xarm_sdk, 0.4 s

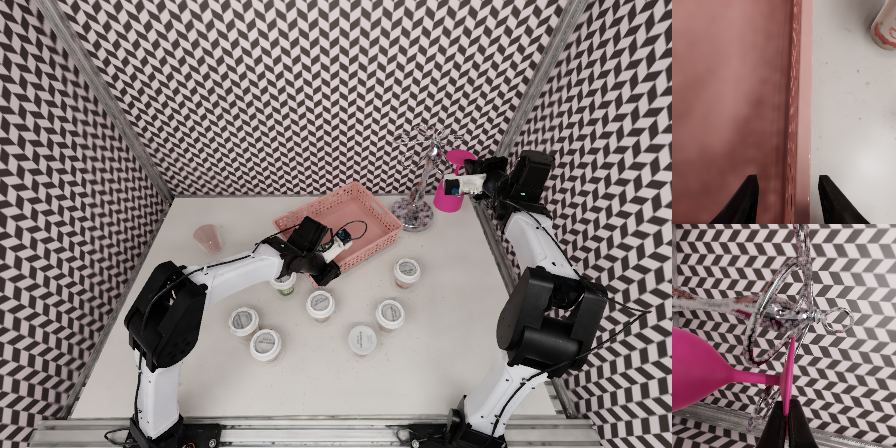R 564 -392 296, 94 27 -21, 19 10 98, 4. L 395 -37 68, 35 -45 -82, -80 -59 -1, 41. Camera -44 -55 793, 64 1 -77, 0 -100 -1
right.set_servo_cartesian([563.8, -391.7, 295.7, 102.4, 2.4, 106.5])
right.set_gripper_position(39)
left.set_servo_cartesian([394.8, -37.0, 67.9, -179.3, -34.8, -53.9])
left.set_gripper_position(369)

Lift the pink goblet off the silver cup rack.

right.set_servo_cartesian([541.6, -396.9, 312.3, 99.2, 2.5, 107.6])
right.set_gripper_position(0)
left.set_servo_cartesian([392.9, -36.8, 66.1, -179.6, -34.7, -53.7])
left.set_gripper_position(379)
